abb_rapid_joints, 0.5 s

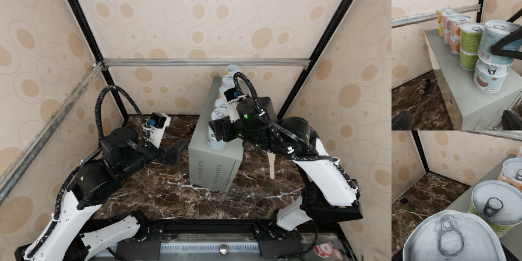R joints 60 89 127 -69 29 17, 254 -27 476, 78 42 -46, 46 -89 -2, 75. L joints -44 50 83 -47 -4 -1, 199 131 458, 74 -62 -25, -64 -77 0, 92. Camera -127 69 872, 65 -2 -76, -1 -100 1
T_ROB_R: MoveAbsJ [59.9,89.3,127.0,-68.7,29.1,16.9], vmax, fine, tool0;
T_ROB_R: g_MoveTo 75.1;
T_ROB_L: MoveAbsJ [-43.8,50.1,83.0,-47.2,-3.7,-0.7], vmax, fine, tool0;
T_ROB_L: g_MoveTo 92.0;

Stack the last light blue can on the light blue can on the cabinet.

T_ROB_R: MoveAbsJ [59.8,88.6,122.5,-67.8,29.0,16.9], vmax, fine, tool0;
T_ROB_R: g_MoveTo 60.6;
T_ROB_L: g_MoveTo 92.4;
